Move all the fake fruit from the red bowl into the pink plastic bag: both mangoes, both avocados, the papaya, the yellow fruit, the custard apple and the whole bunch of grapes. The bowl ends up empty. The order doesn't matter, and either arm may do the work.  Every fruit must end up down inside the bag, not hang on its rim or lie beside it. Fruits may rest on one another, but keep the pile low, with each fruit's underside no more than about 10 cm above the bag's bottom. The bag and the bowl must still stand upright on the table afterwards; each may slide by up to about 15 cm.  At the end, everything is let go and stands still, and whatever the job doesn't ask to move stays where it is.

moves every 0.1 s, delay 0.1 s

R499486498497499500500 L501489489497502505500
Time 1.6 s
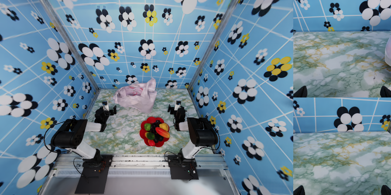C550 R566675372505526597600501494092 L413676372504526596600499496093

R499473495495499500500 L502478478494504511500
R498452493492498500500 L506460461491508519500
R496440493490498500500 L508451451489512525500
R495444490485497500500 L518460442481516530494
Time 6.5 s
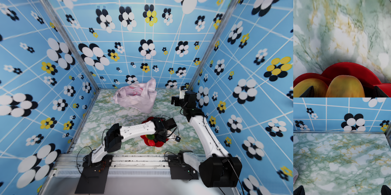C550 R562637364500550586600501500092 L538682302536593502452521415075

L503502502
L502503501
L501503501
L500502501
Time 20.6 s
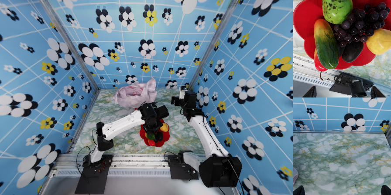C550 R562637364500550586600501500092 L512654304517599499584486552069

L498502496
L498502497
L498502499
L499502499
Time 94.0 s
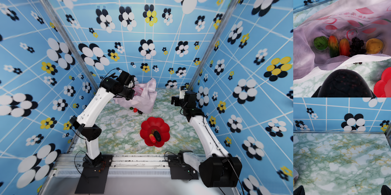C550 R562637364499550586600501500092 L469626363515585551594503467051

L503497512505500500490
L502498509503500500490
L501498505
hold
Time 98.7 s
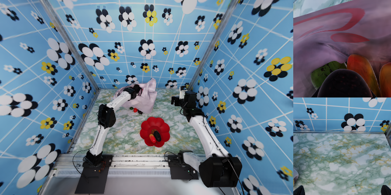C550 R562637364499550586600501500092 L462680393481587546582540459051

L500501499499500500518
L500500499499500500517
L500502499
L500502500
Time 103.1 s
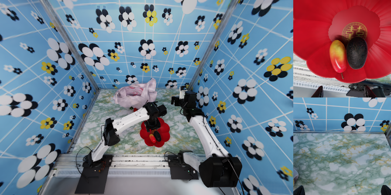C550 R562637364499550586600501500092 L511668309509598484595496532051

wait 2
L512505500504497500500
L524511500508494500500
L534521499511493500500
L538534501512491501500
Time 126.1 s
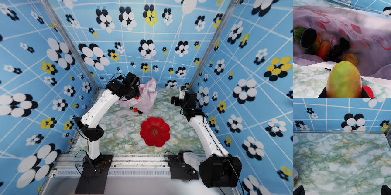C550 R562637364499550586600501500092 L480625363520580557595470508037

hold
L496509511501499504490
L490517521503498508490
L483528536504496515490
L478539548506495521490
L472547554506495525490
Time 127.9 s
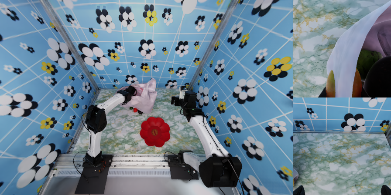C550 R562637364499550586600501500092 L446674387468579552595526519037

L498518508502500503490
L497514505501500503490
L497513503500500503490
L496512502499499503490
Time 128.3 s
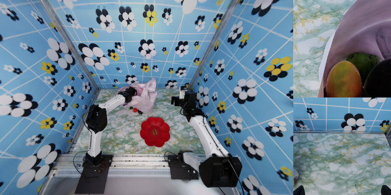C550 R562637364499550586600501500092 L447677389468578554595525519037

L496513501499499504490
L496512500499499503490
L497511500498500503490
L498506500
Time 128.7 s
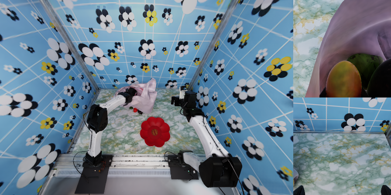C550 R562637364499550586600501500092 L446679389466577554594527520037

hold
hold
hold
hold
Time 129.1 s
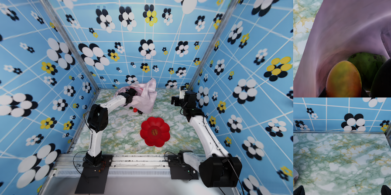C550 R562637364499550586600501500092 L446680389465577554594529519037

L501499500500500499518
L501499500500500499518
L501499500500500499517
hold
hold
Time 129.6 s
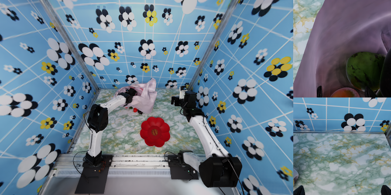C550 R562637364499550586600501500092 L446680389465577553594529520054

L501498500
L501489500
L501479500
L504462499501500498500
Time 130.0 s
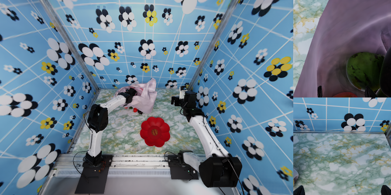C550 R562637364499550586600501500092 L446679390465577554594529520054

L506452497
L518443490501502494500
L530438484502503490500
L543441476503505485500
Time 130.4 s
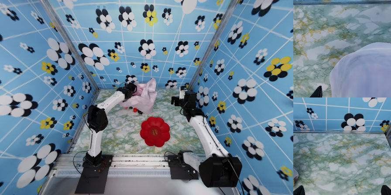C550 R562637364499550586600501500092 L448664392468576557595524521054

L554441471504506481500
L555440464504507478507
L551434460504507476507
L541432452502507474518
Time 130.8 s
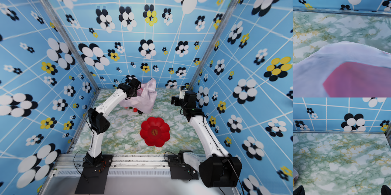C550 R562637364499550586600501500092 L465648387485577562599508514059

L533431446500508473515
L525437445499508475519
L522444448498508476512
L518456457498506480512
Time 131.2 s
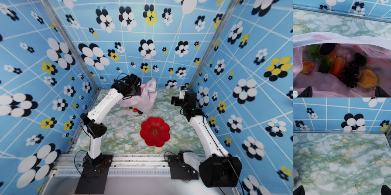C550 R562637364499550586600501500092 L475630374507577563599485506082

L516465464498506484507
L510477474498504489500
L506483482499502492500
L503485486500501494500
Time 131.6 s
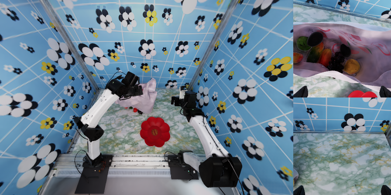C550 R562637364499550586600501500092 L479623366519577561596474503091

L502484488501501495500
L502484489502501495500
L502483489502501495500
L501485491502501496500
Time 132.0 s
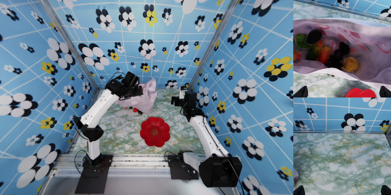C550 R562637364499550586600501500092 L479623365521577560596472503091

L500490495501501497500
L500498499
L501503501
L500503501
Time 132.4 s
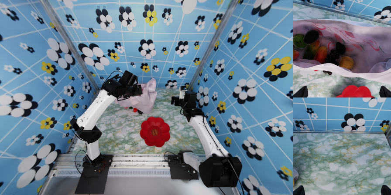C550 R562637364499550586600501500092 L479619363524575561595468501091

L500503502
L500503502
L500503502
L500503502
L500503501
L501503501
L501503501
L500503501
L500503501
L501503501
L501502501
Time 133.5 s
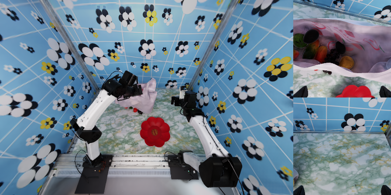C550 R562637364499550586600501500092 L480619363524576561595468501091

hold
hold
hold
hold
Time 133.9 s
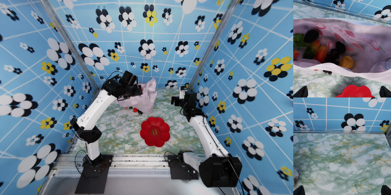C550 R562637364499550586600501500092 L480619363524576561595469501091

hold
hold
hold
hold
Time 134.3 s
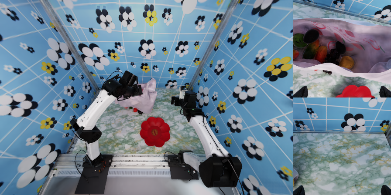C550 R562637364499550586600501500092 L480619363524576561595468501091

hold
hold
hold
hold
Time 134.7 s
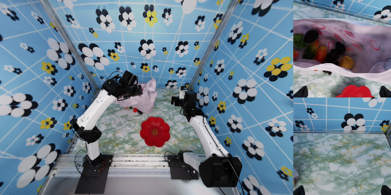C550 R562637364499550586600501500092 L480619363524576561595468501091

done
